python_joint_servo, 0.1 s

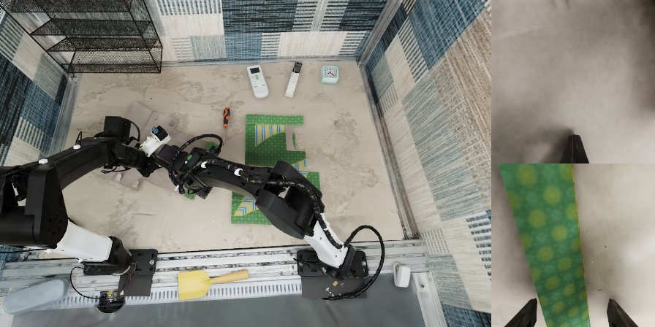R joints 62 127 97 -48 4 91, 234 105 20, 15 15 -98, -48 -85 -20, 59. L joints -1 95 47 -28 28 36, 302 223 17, 18 -47 -86, -66 -71 25, 0. Camera -11 -49 807, 37 0 -93, 1 -100 1
right.servo_j([1.087, 2.213, 1.697, -0.841, 0.075, 1.585])
right.gripper.move(0.059)
left.servo_j([-0.012, 1.662, 0.821, -0.497, 0.494, 0.623])
left.gripper.move(0.000)

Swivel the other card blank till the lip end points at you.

right.servo_j([1.074, 2.167, 1.655, -0.894, 0.091, 1.609])
right.gripper.move(0.060)
left.servo_j([-0.014, 1.677, 0.826, -0.490, 0.458, 0.617])
